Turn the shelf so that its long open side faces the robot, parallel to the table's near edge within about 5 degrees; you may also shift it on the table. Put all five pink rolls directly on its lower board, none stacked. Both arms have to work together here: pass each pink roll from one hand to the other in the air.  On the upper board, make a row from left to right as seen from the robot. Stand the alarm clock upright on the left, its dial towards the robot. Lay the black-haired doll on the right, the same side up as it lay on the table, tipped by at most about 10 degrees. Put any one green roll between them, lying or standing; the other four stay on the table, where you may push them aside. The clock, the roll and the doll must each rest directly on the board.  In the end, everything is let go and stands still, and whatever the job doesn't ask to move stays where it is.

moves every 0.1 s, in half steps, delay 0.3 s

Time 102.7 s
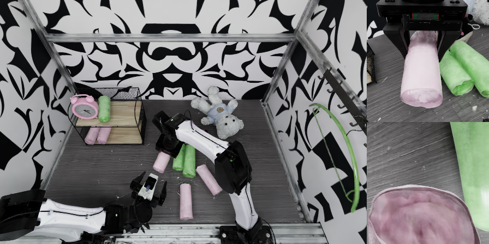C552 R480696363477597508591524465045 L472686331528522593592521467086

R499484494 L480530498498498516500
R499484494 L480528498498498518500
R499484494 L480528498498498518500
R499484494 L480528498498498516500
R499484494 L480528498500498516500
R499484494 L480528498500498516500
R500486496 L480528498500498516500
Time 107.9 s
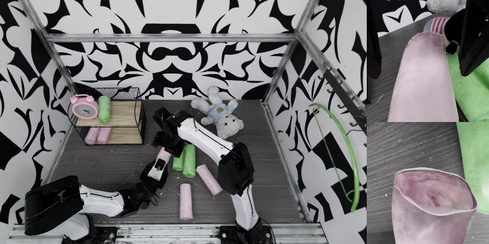C552 R481688361474596507590527466075 L477693351526524593591527467044

R592514481493496495500 L475504497500488496490
R568522482493496495500 L477504497500490496490
R546524466497488492494 L463506492499484492490
R534526446497482490494 L448510488499478488490
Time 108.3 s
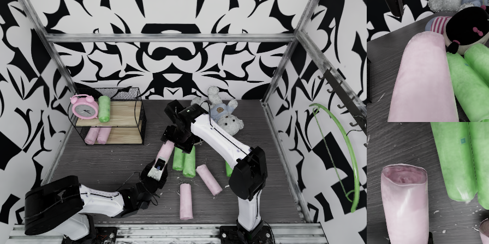C552 R492679361473596509590528466075 L476693351525524594591527469044

R536532427497480488500 L434512486498472486490
R520530419498476486500 L428512485500468484490
R506528417500474486500 L425508483500466484490
R496532418500474484500 L425510483500464484490
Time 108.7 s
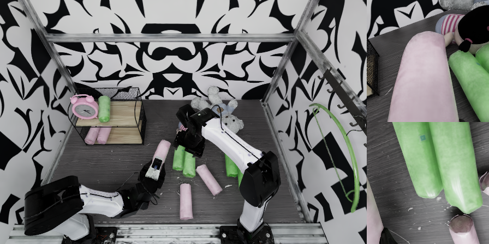C552 R502682355477597506592524468070 L472694351518524595594524476044

R499528444500482486500 L440508485501472488490
R501528445500484486500 L438512483501472488490
R505530439500484484500 L433516482499472490490
R504534419500480482500 L425516481499468488490
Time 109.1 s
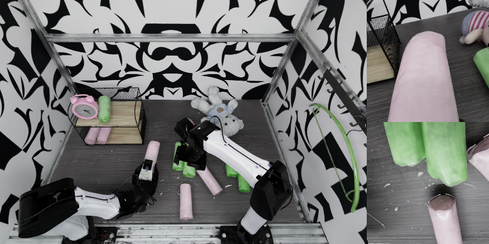C552 R503685340481598502596518481070 L463694350505523597598516491044

R505526439500486484500 L438512483499474492490
R505526441500490484500 L426516489499472492490
R506528437500490482500 L413520494499470492490
R509534422498486480500 L401522496499468490490
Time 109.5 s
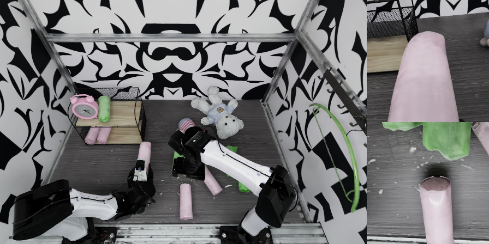C552 R502688329487599500599513493070 L456695349494524597600509504044

R508530435498490482500 L397522512499472494490
R513524454500496484500 L402520526500480498490
R514522464500498486500 L410518537500488498490
R515518474500500486500 L449510528
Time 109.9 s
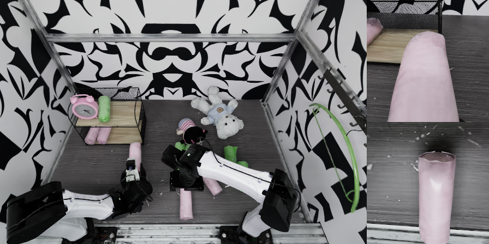C552 R501690318492600498600508503070 L446697350483525595598503517044

R516516484501502488500 L466504534502510498490
R515512494501504490500 L467506544502516498490
R518512496501504490500 L450512552500516500490
R516512496501504490500 L470508538500518502490
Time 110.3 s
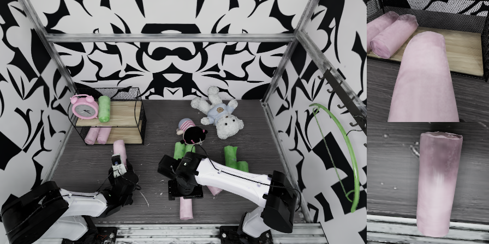C552 R501692313494600498600506507070 L430699356471526592595501530044

R516512496499504490500 L488500536504530500490
R515514494499504490500 L496496533504536498490
R515514494499504490500 L486500532504534500490
R515514494499504490500 L493498527504534500490
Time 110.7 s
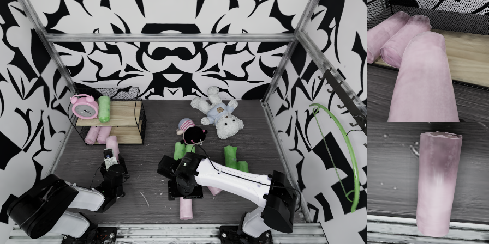C552 R501692313495600498600505507070 L420702363470527592595502530044

R515514494499504490500 L509498521504534500490
R515514494499504490500 L516494512504530500490
R514512496499502492500 L517492510506526499490
R510508497499500494500 L513492508506524499490
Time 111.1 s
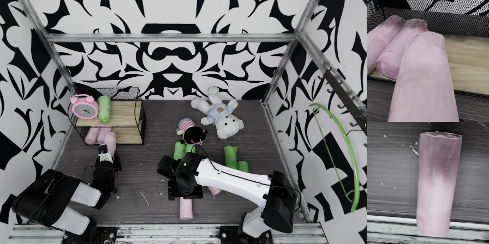C552 R501692313495600498600505506070 L414703369478528594598502522044

R506506499 L507494509504522500490
R504504500 L505490509506520499490
R504504500 L509488511506522499490
R504504500 L512488513506520499490
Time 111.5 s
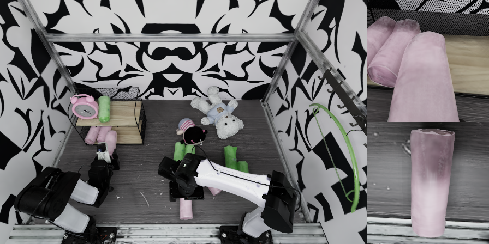C552 R502693312497600498600503505070 L413704371486528595599501514044

R502504500 L515484510508518499490
L519482506508514499490
L519484504508512499490
L514484502508510499490
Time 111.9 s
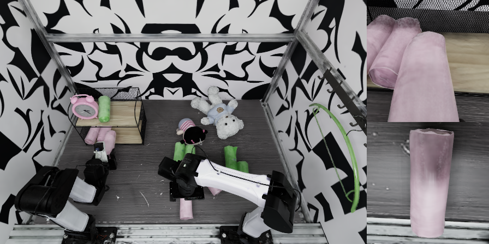C552 R502693312498600498600502505070 L411704372490529595599501510044

L514484502508508501490
L512484503508508501490
L512484501508506501490
L512484501508506499490
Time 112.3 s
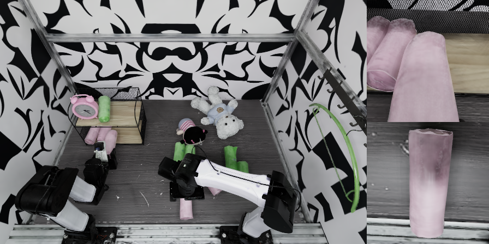C552 R503693312498600498600502505070 L412704373493529595600501507044

L510484501508506499490
L512484501506506499490
L512484501506506499490
L512484501506506499490
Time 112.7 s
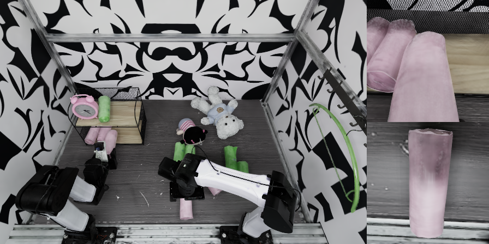C552 R503693312498600498600502505070 L412704373493529596600501507044

L512484501506506499490
L512486501506506499490
L512484501506506499490
L512486501506506499490
L512486501506506499490
L512484501506506499490
L512486501506506499490
L512484501506508499490
L512486501506508499490
L512486501506506499490
L510484501506506499490
L510484501506506499490
L510484501506506499490
R499518510502502500505 L509490523506506499490
R498536520502504500505 L507494545506506499490
R498558532500508500500 L504502570506506499490
R497570541500508502500 L502508580506506501490
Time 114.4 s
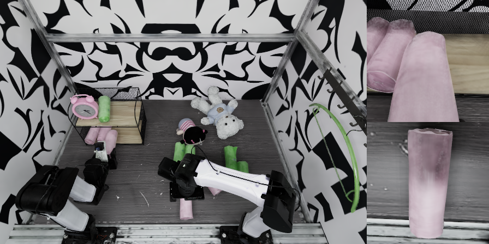C552 R503693312499600498600501505071 L412704373493529596600501507045

R493566545502508504500 L503506576506506501490
R488562538503504508500 L504506566506506501490
R485558530505502507500 L503506556506506499490
R487560522505502507500 L500516546504504500490
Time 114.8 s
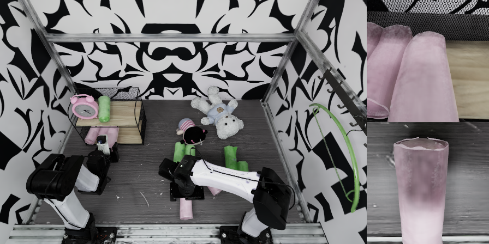C552 R504702315502600497600498502074 L411706384493529596600501507045

R488562518505502507500 L499520540
R490560515505502507500 L501514524504504500514
R490556517505502507500 L501504510504504500510
R488536518505502507460 L502494502506504501509
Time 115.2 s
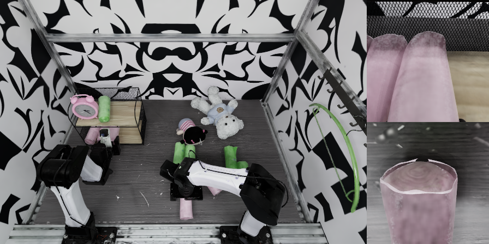C552 R504712318502600497600498501074 L410709394494528596600501506045

R488518518503502508460 L506496499
R490506515503502508460 L506502497
R493504513503502506460 L505506495
R493504513503502506463 L507506495
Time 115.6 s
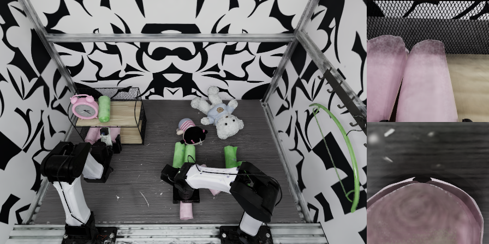C552 R504720318502600497600498501048 L410709397494526596600500506054

R493504513503502506463 L507506495
R495504513503502506463 L507506495
R493504513503502506490 L507498475
R493504513503502506490 L506492453
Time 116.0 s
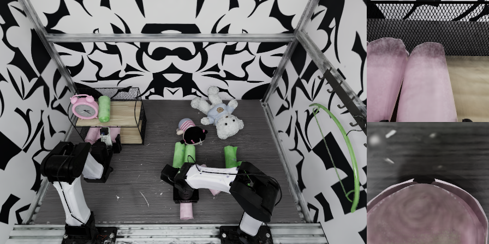C552 R503720318502600497600498501038 L410709397494526596600501506054

R493504513503502506490 L507484427
R493504513503502506490 L508468414
R493504513503502506490 L508456412
R495488513 L526460418504504500532
R495474509 L543470422500502500532
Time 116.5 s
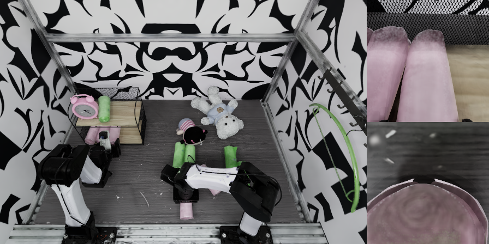C552 R503720318502600497600498501038 L410709390494528596600501506054

R497460504 L557482425496502500517
R495458505 L537500443492498499500
R495430505 L527510442490494499500
R496406500 L529516438486490500500
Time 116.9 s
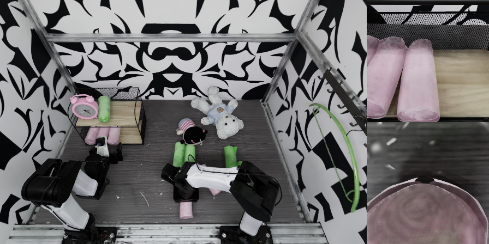C552 R503720319501600497600499500038 L415700378498522598600501502086

R502386498 L543512424486492500500
R507406493 L527510440490492501500
R505418507498504500490 L515520440486488504500
R503428522498508500490 L512532432483486506500
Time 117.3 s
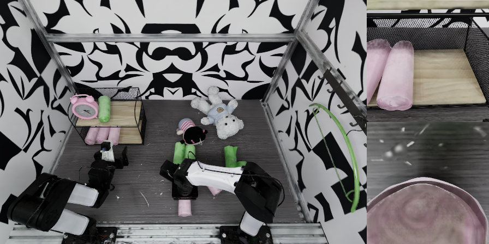C552 R501713320498600498600502500038 L424696370500521598600500500086

R490422537498512504490 L530522418485490506500
R489440527498508502490 L512522436487488506500
R486462532496510502490 L501528439485484508500
R483476540495512505490 L498532436483482510500
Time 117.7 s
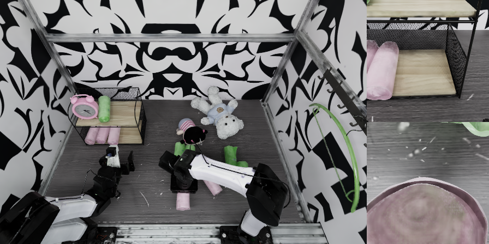C552 R499701324495600501600505497038 L433691362502520598600498498086

R473474560495516509490 L517518425487486510500
R472472550497514510490 L505510443491486507500
R466470548497514512490 L500506448493482509500
R464470551496514515490 L499506442493482511500
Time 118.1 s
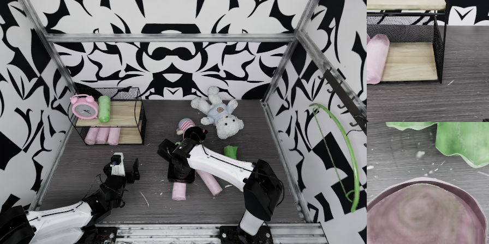C552 R496696332492600502599508490038 L440691352503522597600498497086

R457470564496518517490 L516500430495488511500
R468474550498516514490 L502498447499486510500
R466480548498516514490 L499506458502490516500
R460484551498516514490 L505510461503496522500
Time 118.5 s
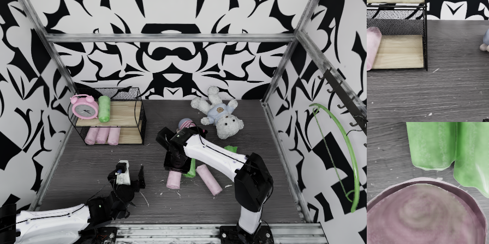C552 R491693343487599504598513483038 L448689342504525597600497497086

R452486568498520518490 L525504457505506524500
R464488553498516514490 L518496468506504519500
R467492544498514514490 L518498482507510521500
R466494536497512512490 L521504491509516527500
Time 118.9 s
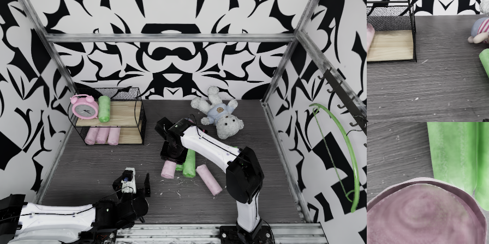C552 R486693353482598506595519476038 L454689335505526596600501494086

R466494534499512512490 L524504495509518527500
R475492523499508510490 L528512495507520527500
R483486508499506508490 L528516495505522528500
R486480502499504508490 L528516495503522526500
